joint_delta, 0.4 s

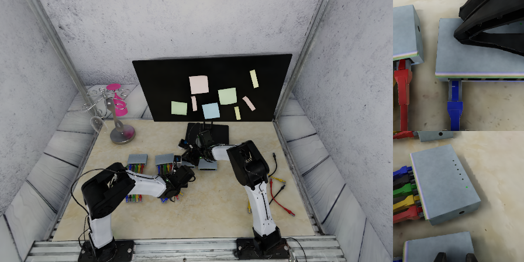R joints 27 127 77 0 -40 -36, 420 19 38, 18 79 -58, 97 -22 0, 14. L joints -52 109 51 2 -33 -39, 327 40 23, 73 -3 -69, -5 -100 -1, 6. Camera -146 -47 877, 67 -1 -74, -1 -100 -1

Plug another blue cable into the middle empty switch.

R508506494491521502501 L502502503500500503494
